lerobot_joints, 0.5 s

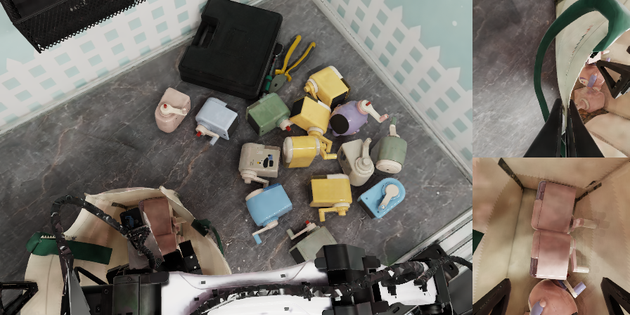R joints 62 135 129 -79 26 72, 283 81 124, 40 -14 -91, -21 -98 6, 94. L joints 11 105 95 -83 40 39, 342 267 194, 8 -62 -78, -45 -72 52, 3. Camera 160 1 820, 29 -18 -94, -53 -85 0
{"right_j1.pos": 61.8, "right_j2.pos": 135.3, "right_j3.pos": 129.3, "right_j4.pos": -79.0, "right_j5.pos": 25.5, "right_j6.pos": 72.0, "right_grip.pos": 99, "left_j1.pos": 10.7, "left_j2.pos": 104.9, "left_j3.pos": 94.9, "left_j4.pos": -83.4, "left_j5.pos": 39.5, "left_j6.pos": 39.1, "left_grip.pos": 4}

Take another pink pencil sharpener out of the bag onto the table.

{"right_j1.pos": 60.6, "right_j2.pos": 138.2, "right_j3.pos": 127.8, "right_j4.pos": -74.9, "right_j5.pos": 24.6, "right_j6.pos": 72.4, "right_grip.pos": 100, "left_j1.pos": 10.7, "left_j2.pos": 104.9, "left_j3.pos": 94.9, "left_j4.pos": -83.4, "left_j5.pos": 39.5, "left_j6.pos": 39.1, "left_grip.pos": 0}
